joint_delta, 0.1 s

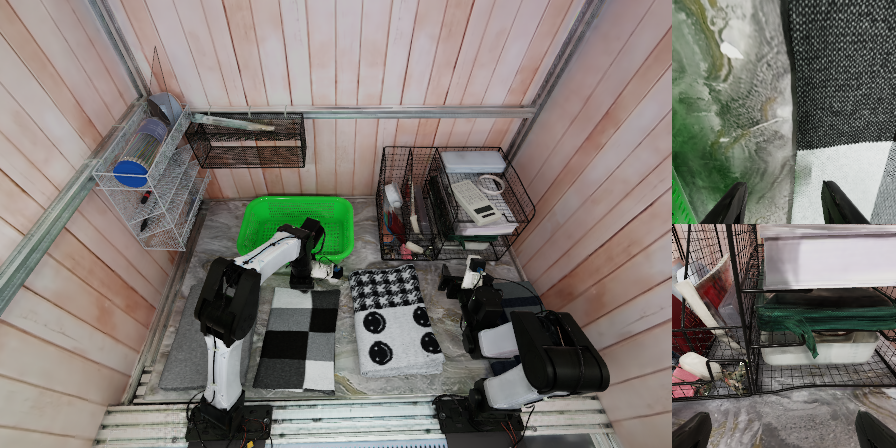R joints -3 88 10 69 4 1, 356 -332 103, 97 -11 -19, -12 -99 0, 88. L joints -25 117 89 -59 0 69, 357 131 39, 4 -3 -100, -100 7 -4, 45. Camera -102 48 885, 63 -1 -77, -2 -100 0

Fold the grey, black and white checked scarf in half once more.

L497507510460496509499
